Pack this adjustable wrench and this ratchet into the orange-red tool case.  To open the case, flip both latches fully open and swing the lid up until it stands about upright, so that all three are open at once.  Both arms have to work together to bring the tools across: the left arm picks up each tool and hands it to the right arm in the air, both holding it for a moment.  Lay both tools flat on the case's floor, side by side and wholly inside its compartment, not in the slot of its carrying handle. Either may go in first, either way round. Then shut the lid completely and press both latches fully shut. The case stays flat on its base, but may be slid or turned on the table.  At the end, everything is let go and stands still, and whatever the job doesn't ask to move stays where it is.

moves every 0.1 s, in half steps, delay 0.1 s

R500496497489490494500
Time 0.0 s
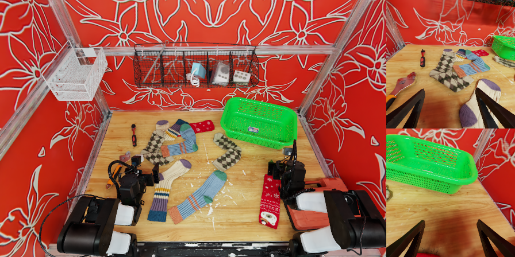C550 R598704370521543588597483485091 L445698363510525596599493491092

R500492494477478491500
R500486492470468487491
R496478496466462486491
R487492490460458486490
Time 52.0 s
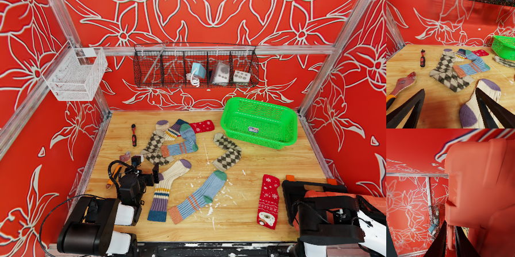C550 R632667313520516597500599483013 L445698363510525596599493492092

hold
hold
hold
hold
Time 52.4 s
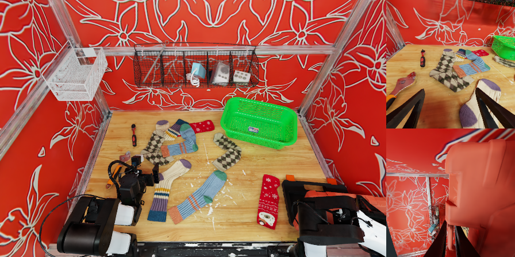C550 R632667313520516597500599484013 L445698363510525596599493492092

hold
R500502500500500500515 L483500525492494500489
R499502501500500500515 L464502549483488500489
R497504500499498501509 L450502572476482501493
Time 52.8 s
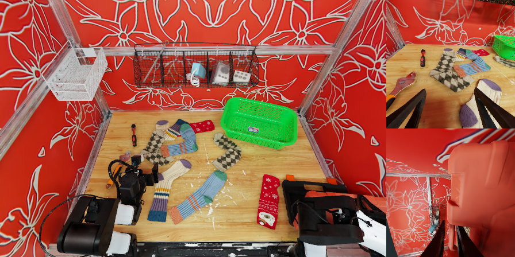C550 R633666313521515597501599485022 L444698365509527596599493493085

R494514500496498504500 L460510554476486501500
R496516504486498503500 L460530545469486503488
R494518508475498503500 L455540545465486501488
R496520510465498501500 L445532561462482501494
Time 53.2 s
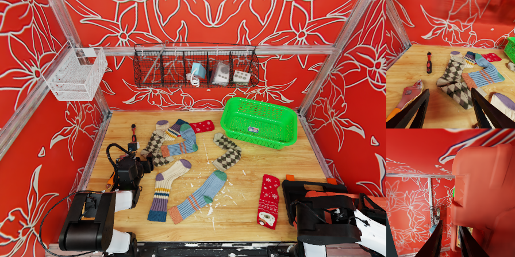C550 R633666313522515596502599484027 L438695376502534594600493501073

R500520508470500504500 L456524547470484501500
R508522503470504507500 L459526544470484501488
R511522500466504506500 L456534544465484501488
R513522499459504501500 L443530559462480501493
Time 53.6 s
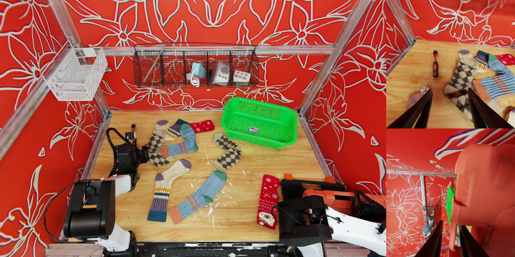C550 R631666315520526594503596473027 L432696386495545589599494509061

R513522496465506501500 L453522544470484501500
R514522494462508498500 L453530538469482500488
R513524493459508498500 L453540538463480500489
R516524490455508497500 L449538548463478500494
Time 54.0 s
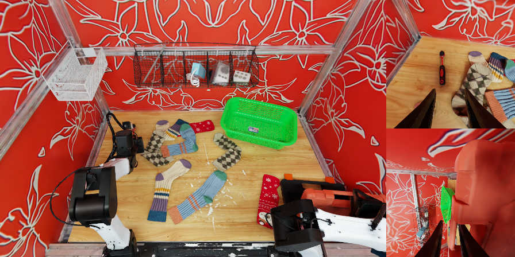C550 R630667317519539590503592460027 L425697396487555583598497517050

R518524487448508496500 L456554538472484500500
R521526485441510494500 L466578523480490500500
R521526482435510491500 L477574503483494500500
R524526476435514491500 L486546500490496499500
